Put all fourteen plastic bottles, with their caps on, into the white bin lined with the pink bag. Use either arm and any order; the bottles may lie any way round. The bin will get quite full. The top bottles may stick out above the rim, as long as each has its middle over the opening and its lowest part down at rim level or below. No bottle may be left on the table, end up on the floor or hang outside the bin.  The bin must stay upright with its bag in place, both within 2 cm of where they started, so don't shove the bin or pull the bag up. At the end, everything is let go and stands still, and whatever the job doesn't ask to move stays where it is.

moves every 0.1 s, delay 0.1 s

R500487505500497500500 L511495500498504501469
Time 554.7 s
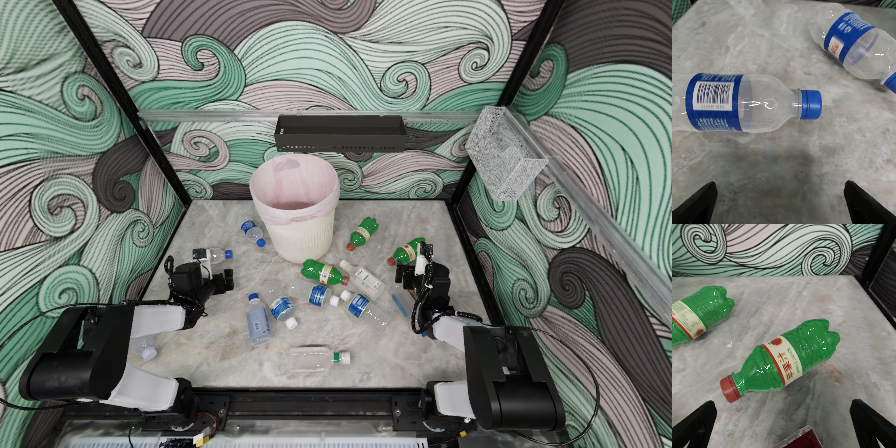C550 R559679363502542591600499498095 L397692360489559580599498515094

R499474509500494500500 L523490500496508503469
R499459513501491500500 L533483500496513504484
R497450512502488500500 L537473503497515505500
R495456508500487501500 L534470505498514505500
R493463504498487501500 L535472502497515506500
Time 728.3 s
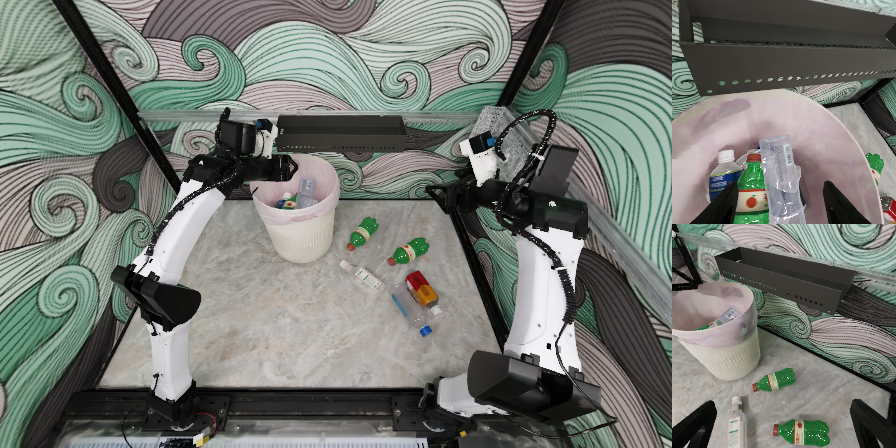C550 R557598366446536576581501558095 L462612398540552575591475468064

L500503499
L500504499
L500504499
L500503500
L500502501
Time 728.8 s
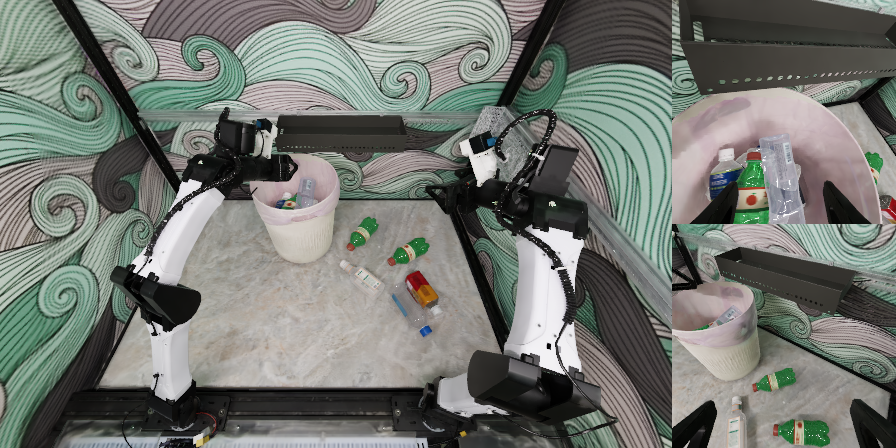C550 R557598366446536576581501558095 L461613398540553575592475468064

L500502501
L500502501
hold
R492512501496499497488 L489496495501500501500
R484525501493499495488 L477491490502499502500
R479538502489498492493 L466488485503499503500
R478546501486498490500 L460483484505498503500
R480545500486499489500 L460484485506498504500
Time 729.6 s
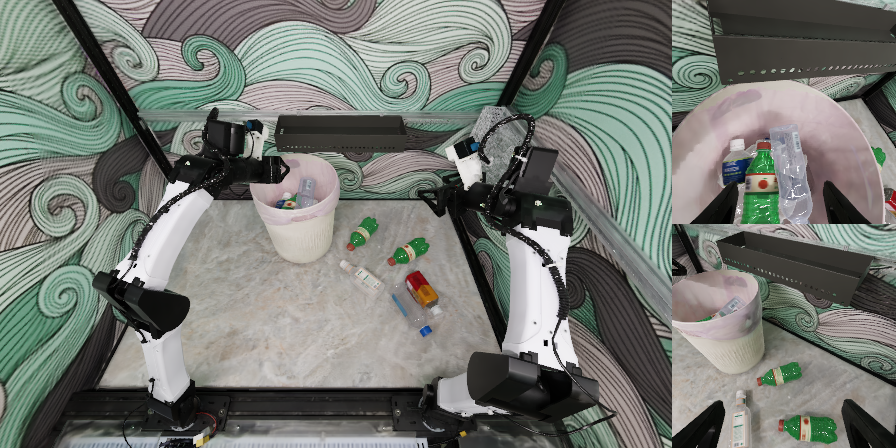C550 R550605367445544571579502561083 L452610393538554575593477470064

R482548500486499488500 L463489486506499504500
R483553501485499488500 L465494487505500505500
R484554501484499487500 L465497487505500505500
R490542502488500490500 L476499493504500504500
R490542500488500490500 L476499491505500504500
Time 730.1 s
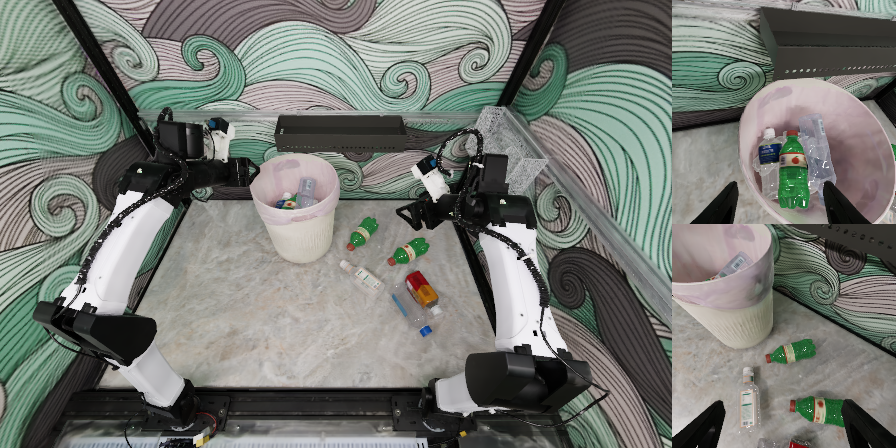C550 R541620366448561561577502564083 L436605385532552579595483473064

R489543499488499489500 L474499490505500504500
R483548498486498488500 L467501486505499504500
R488541499488498490500 L473498492505499503500
R490543497487499489500 L475496491506500504500
R489544496487499488500 L475498490506500504500
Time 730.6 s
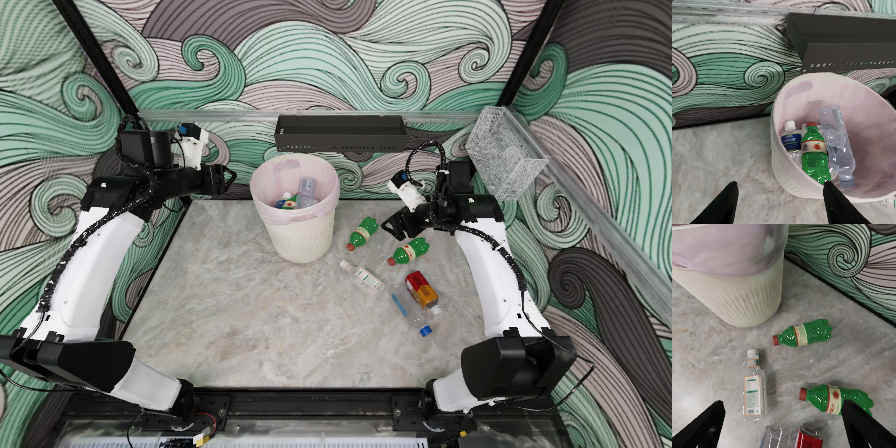C550 R535633366454573551575502566083 L424602378528548583596487475064

R484549494486498487500 L469503486505499505500
R488542494488498490500 L475503490504499504500
R491542494488499490500 L476500490505500504500
R491542494488500489500 L475502489505500504500
R487547493486499487500 L470505485505499504500
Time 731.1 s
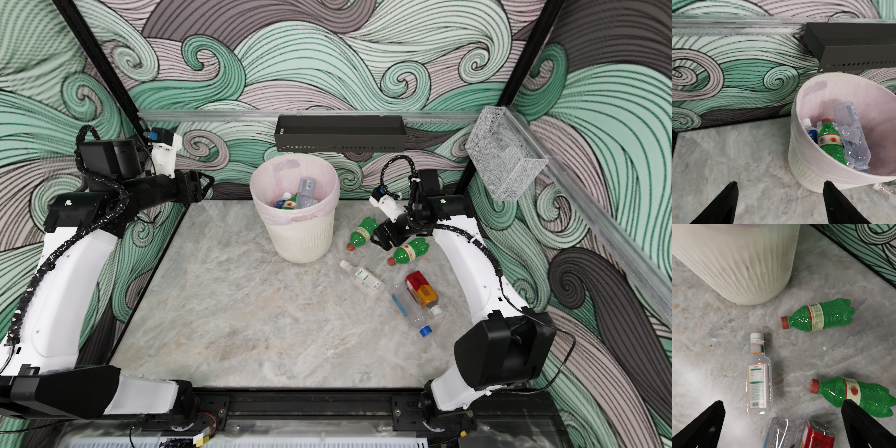C550 R528646365461583540572500569083 L413602371523545586597492478064

R488541492488499490500 L476504490504499504500
R490542491487500489500 L480502491505500504500
R492541490488501489500 L482503493505501504500
R491542491488500489500 L481508492503500504500
R490540489488500490500 L481506494503500503500
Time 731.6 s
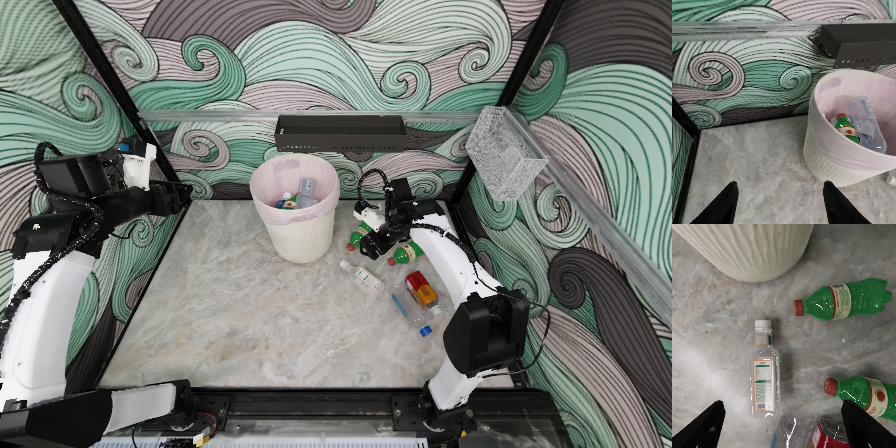C550 R521659363469591528569501572083 L403601363517542589598497482064

R494535490490501491500 L491504500503501502500
R497529491491501492500 L497505504502502502500
R498526491492501492500 L500507507
R499524492493501493500 L500508508
R499521492493501494500 L500508508
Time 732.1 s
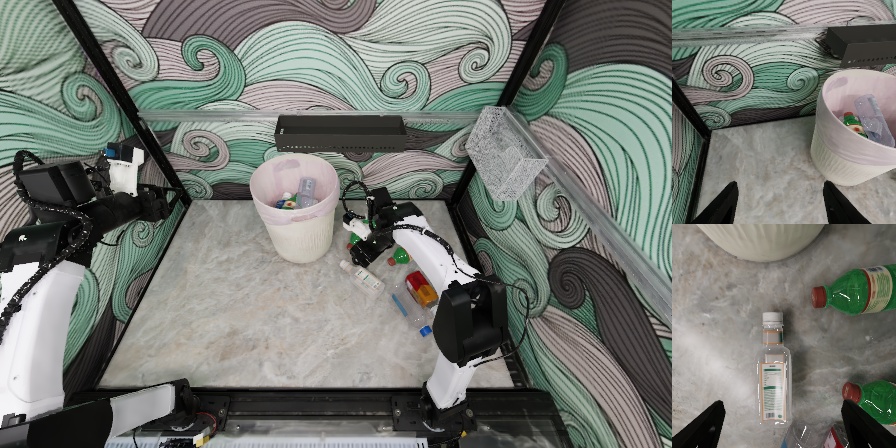C550 R517668361476595521568501573083 L400600361516540590598500482064

R500519492493501494500 L499508508
R500519492493501494500 L499507507
R500519492494500494500 L499506506
R500518491494500495500 L499505505
R501514492494500496500 L499505504
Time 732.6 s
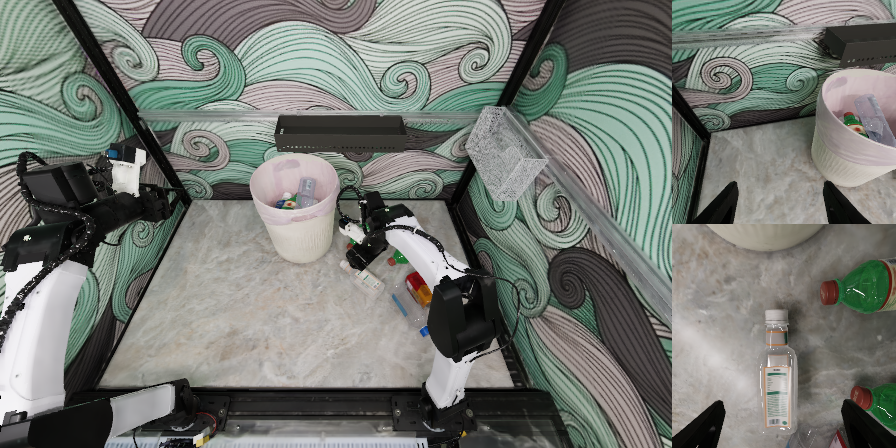C550 R516671361479596519568501573083 L400601362517539591598501481064

R503513493495501496500 L499505503
R503513493495501496500 L499503501
R503511493495501496500
R503511493495501496500
R503511493495501497500
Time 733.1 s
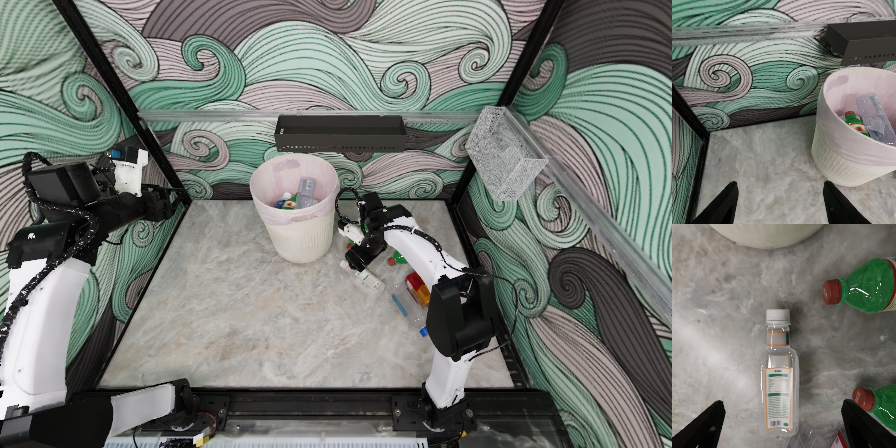C550 R515672361480596518568501573083 L400602363517540590598500481064

R503509493496501497500
R502505494497500498500
R502503496
R501502497
hold
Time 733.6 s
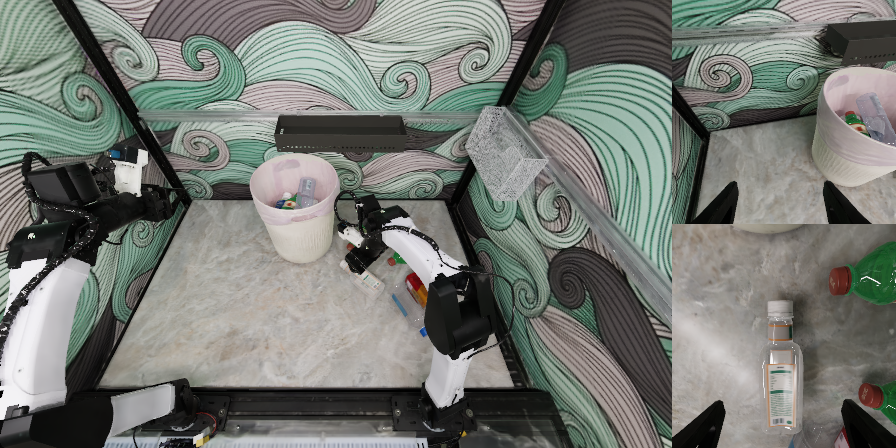C550 R516674359482597514568502573083 L400602363517540590598500481064

hold
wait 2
R498513501499500499500
R495525502498500498500
R493538504497500496500
R491543506497500496500
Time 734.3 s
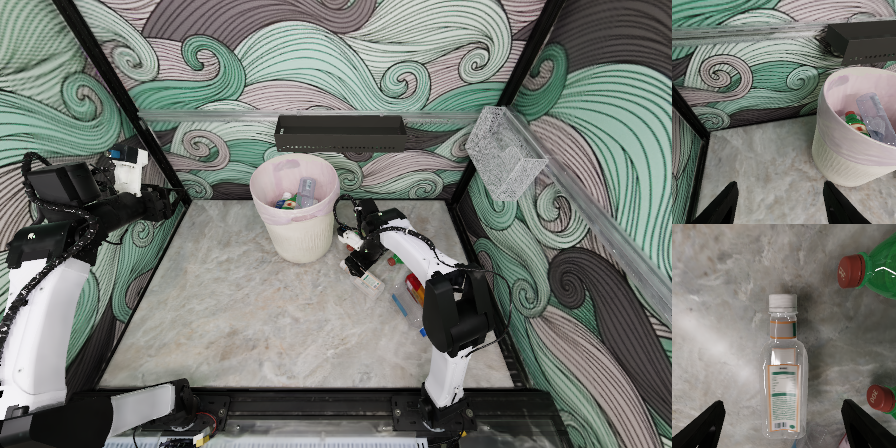C550 R516681358485598510568503573083 L400602363517540590598500481064

R493534508499501497500
R495530510501501498500
R495528511502501499500
R496526510
R496524508
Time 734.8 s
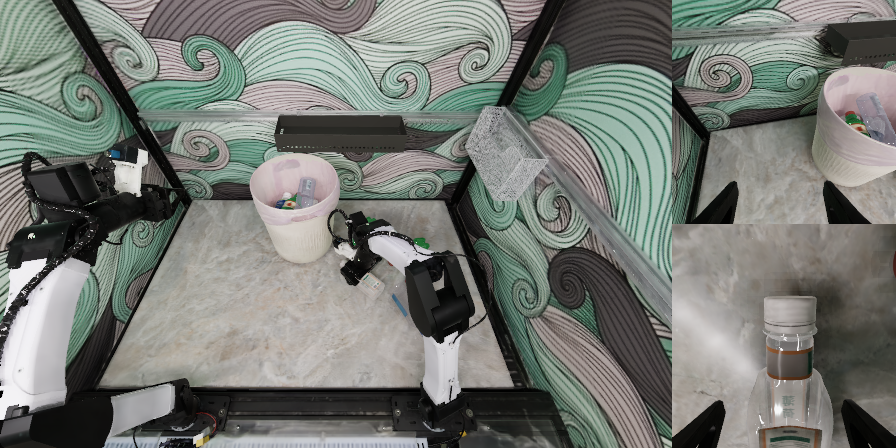C550 R514696358489599505568504573083 L400602363517540590598500481064

R496514507
R496504508503501501500
R496499507503501501500
R497499506
R497499505
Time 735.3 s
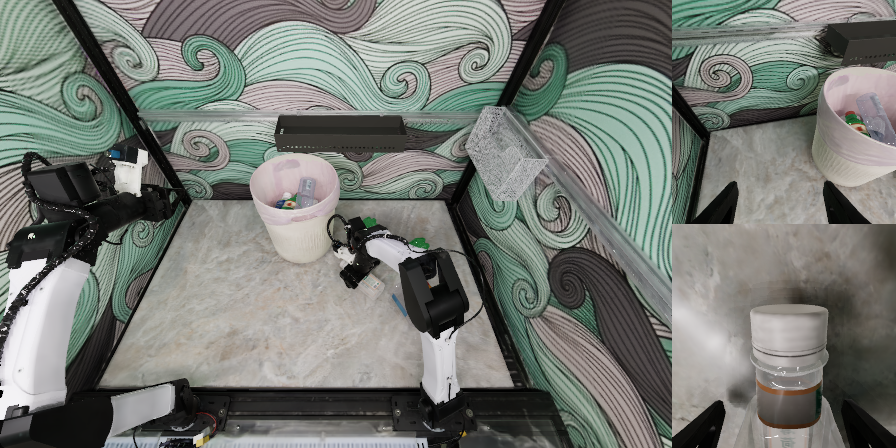C550 R514700359490599506569503573083 L400602363517540590598500481064

R497499505
R498499504502500500460
R499499503501500500460
R499499502501500500476
R499499502501500500491
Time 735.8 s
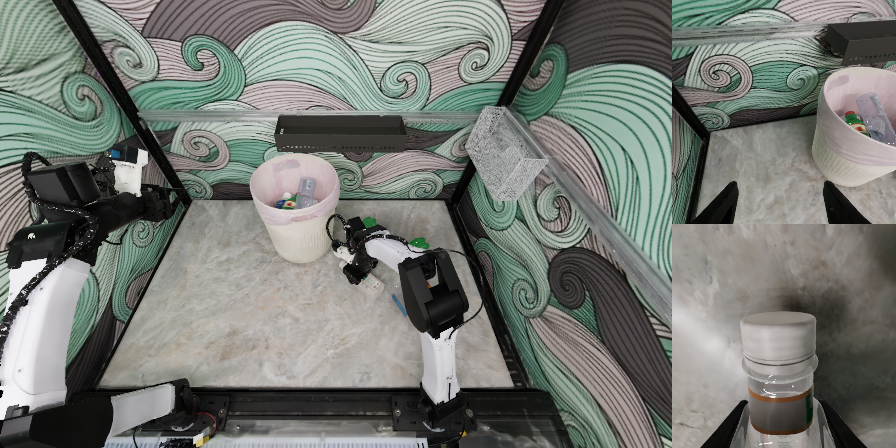C550 R514700359490599507569502573049 L400602363517540590598500481064

R499499502501500500492
R499498502501500500492
R500491502
R500484501
R500469500
R502457498
R502463496
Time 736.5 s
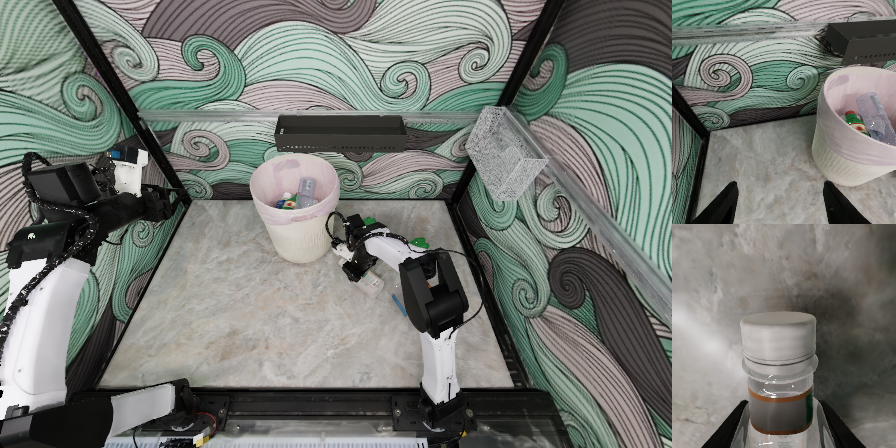C550 R513696361490599508569502573048 L400602363517540590598500481064

R503472494
R504481491
R504484493
R503483495
R502485497
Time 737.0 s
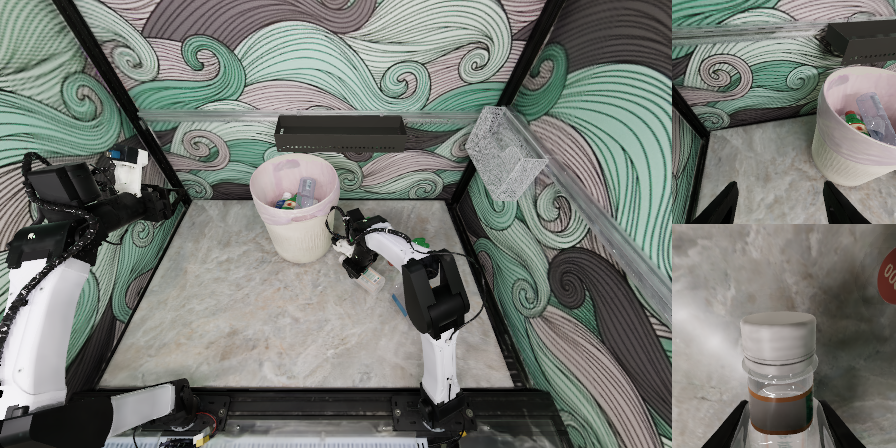C550 R513691360490599506569502572048 L400602363517540590598500481064

R501489499
R501497500
R501502500
R500503500
R500503500
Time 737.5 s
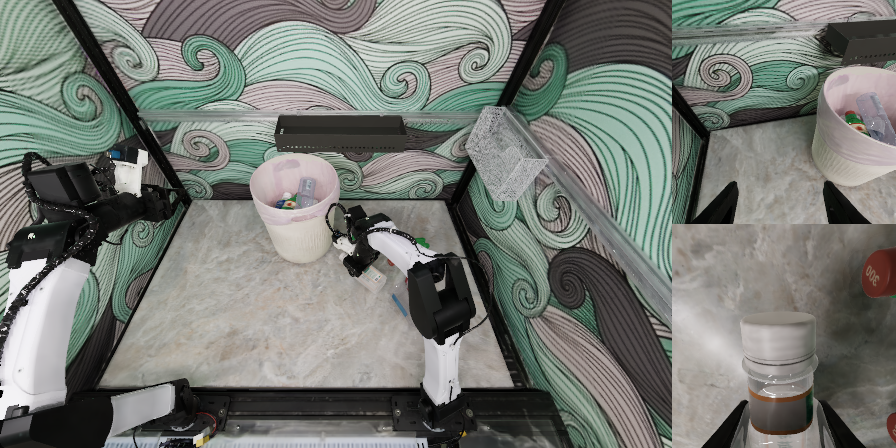C550 R513688360489599508569501573048 L400602363517540590598500481064

R500503500
R500503501
R499503500
R499503500
R500503500
R500503501
R500503500
R500503500
R500503500
R500503500
R500502500
R500503500
R500502499
R500503499
R497486501502501503507
R495470503504502505500
R491448505508504509500
R488426506512506512500
R487410506516507515500
R490426503513506512500
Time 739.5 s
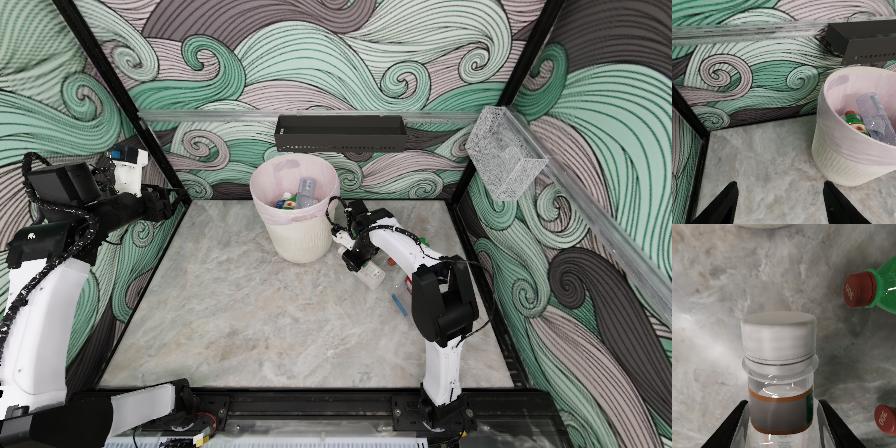C550 R511675362483597516571501570049 L400602363517540590598500481064

R491428500512506512500
R490431499511506513500
R489423500513507515500
R487411501516508517500
R489427499514506514500
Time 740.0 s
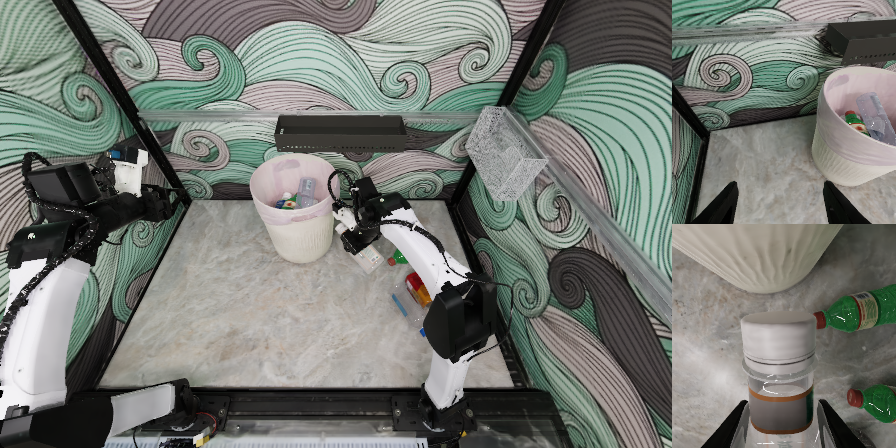C550 R508653365473591531576500565049 L400602363517540590598500481064

R488427498514506515500
R484430501514505516500
R478420507517506519500
R471414513520506522500
R467415517520506523500
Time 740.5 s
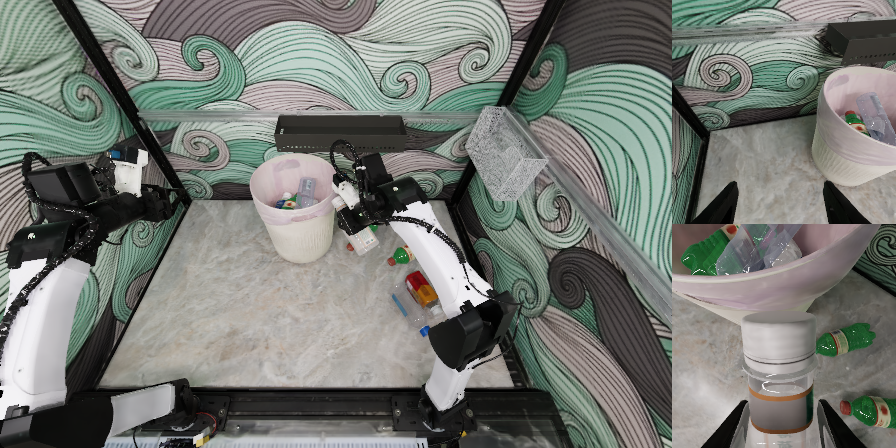C550 R502629368462579548580502560049 L400602363517540590598500481064

R463421522520506524500
R461427528520506525500
R461436531519506525500
R462436533519506525500
R466438533519506525500
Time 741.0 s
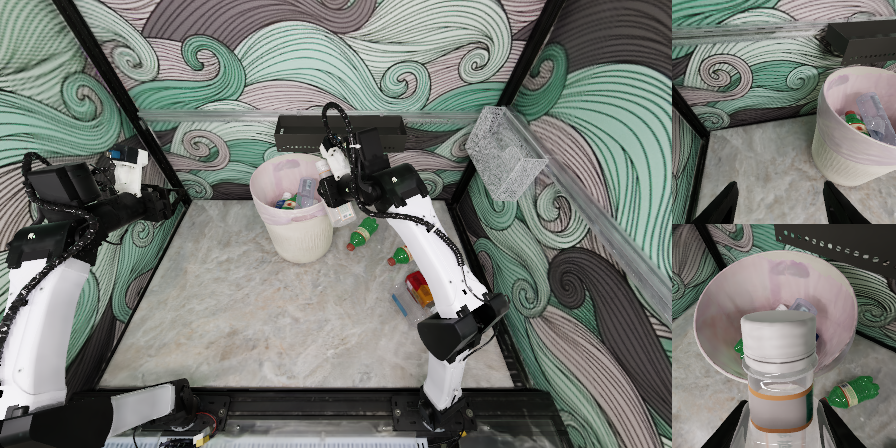C550 R488609376448558563581511557049 L400602363517540590598500481064

R469438531520506524500
R472448529518506523500
R471454530517506522500
R471464531514505520500
R471471531513505519500
